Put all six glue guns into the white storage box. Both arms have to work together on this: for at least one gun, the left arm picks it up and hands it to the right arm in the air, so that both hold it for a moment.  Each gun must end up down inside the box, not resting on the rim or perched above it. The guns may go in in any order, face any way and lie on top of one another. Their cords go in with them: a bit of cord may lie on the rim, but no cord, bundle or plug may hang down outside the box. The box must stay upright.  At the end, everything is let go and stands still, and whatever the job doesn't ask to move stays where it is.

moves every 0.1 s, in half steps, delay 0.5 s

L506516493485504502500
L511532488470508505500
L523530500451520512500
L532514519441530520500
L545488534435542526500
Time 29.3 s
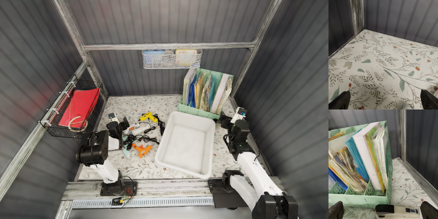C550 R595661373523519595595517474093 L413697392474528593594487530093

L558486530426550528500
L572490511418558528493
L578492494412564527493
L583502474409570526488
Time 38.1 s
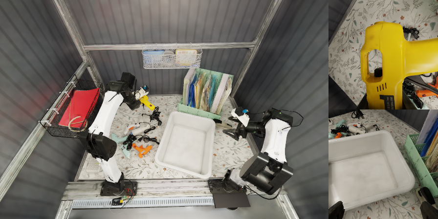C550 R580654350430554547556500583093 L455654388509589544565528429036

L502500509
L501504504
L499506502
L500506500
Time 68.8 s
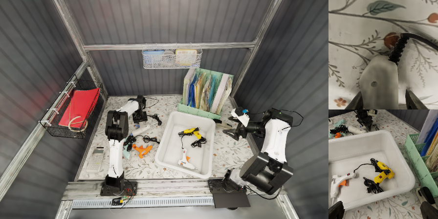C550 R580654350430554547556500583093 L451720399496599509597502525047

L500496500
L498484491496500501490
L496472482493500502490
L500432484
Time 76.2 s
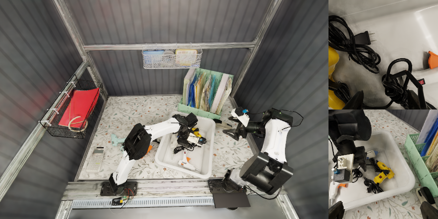C550 R580654350430554547556500583093 L536707348532595495455511411059

L476328490498498499500
L482334489499500496500
L488384491501500496500
L493442494498500499500
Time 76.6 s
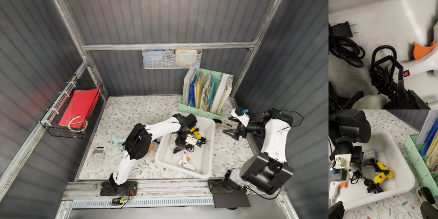C550 R580654350430554547556500583093 L531705345524597490453502412059

L490494489492500506500
L492508492492500506500
L494504492495500505500
L496496493
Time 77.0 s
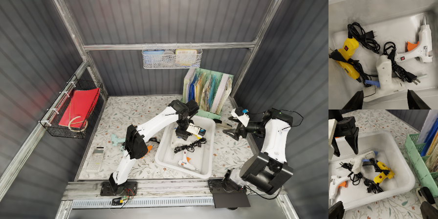C550 R580654350430554547556500583093 L532676348531595495454511412059

L497494495
L499494498
L501496498
hold
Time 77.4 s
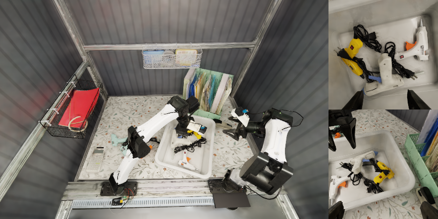C550 R580654350430554547556500583093 L532673348530595494454509412059

hold
hold
hold
hold
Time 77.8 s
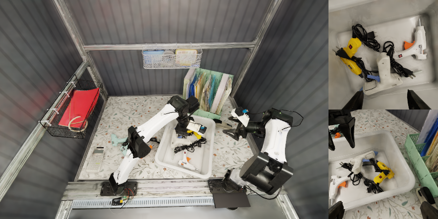C550 R580654350430554547556500583093 L531673348530595494454509412059

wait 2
L495498503498484499500
L492498508496470499500
L467500506491446504500
L445486506491424504500
L423466511492406506500
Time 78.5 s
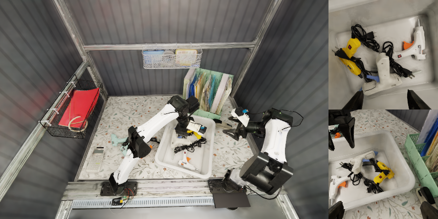C550 R580654350430554547556500583093 L531673347529595493454508412059

L415456517496396507500
L414466521496392507500
L411482518495392511500
L412494514495392511500
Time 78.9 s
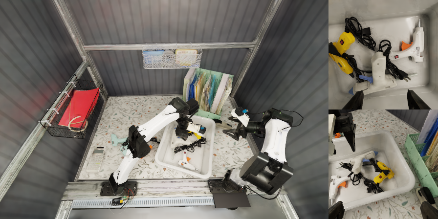C550 R580654350430554547556500583093 L529678346525596491466500406059

L412494514497390510500
L410496512498390508500
L410496512500388508500
L410502512502390509500
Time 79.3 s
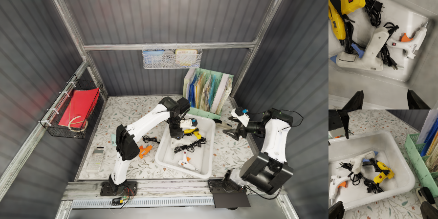C550 R580654350430554547556500583093 L516675347522597495513492401059

L411508508502390509500
L412514506504390509500
L412516506506388510500
L412518504508388508494
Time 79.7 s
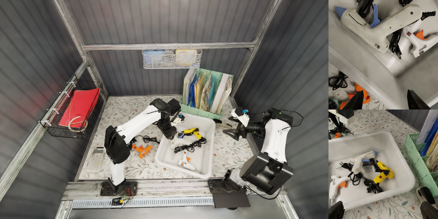C550 R580654350430554547556500583093 L502677347515599498561489421059

L411522501508388508494
L409524499510390509494
L411526499510390511500
L411528501512390511500
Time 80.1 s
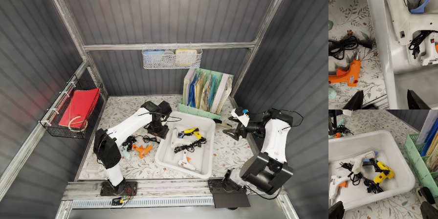C550 R580654350430554547556500583093 L489681346509600500592492463059

L410530503511390513500
L408530505511392513495
L410530505513396514495
L417526503513408514500
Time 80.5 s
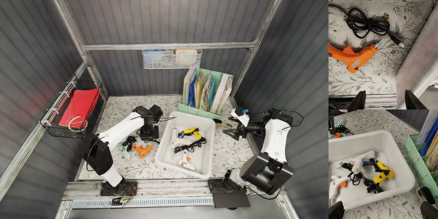C550 R580654350430554547556500583093 L476686344503600502599497515053

L424524499513420514500
L440514499511444513500
L452508496510462511500
L466500497508478510500
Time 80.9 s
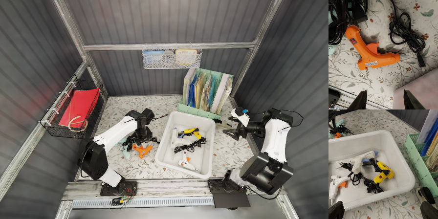C550 R580654350430554547556500583093 L464692343497600501578502562049

L472498497508488510500
L476496498508492510500
L476496496506494510500
L476496496506496510500
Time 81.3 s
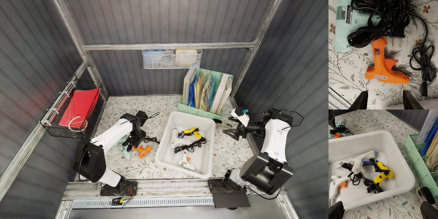C550 R580654350430554547556500583093 L455697343493600500551504586048

L477496494506496510500
L481496495504498507500
L486498496503498505500
L492500498
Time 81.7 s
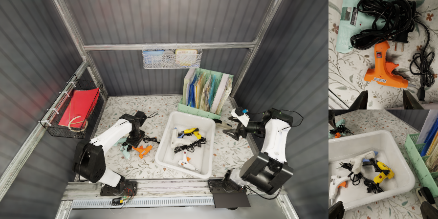C550 R580654350430554547556500583093 L454697343493600501546503589048

L497502497
hold
hold
hold
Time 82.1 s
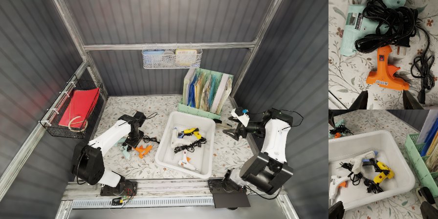C550 R580654350430554547556500583093 L452696343490599503545502589048

L504514507502502499500
L508526517507504496500
L507554520507504496500
L506572524509506496500
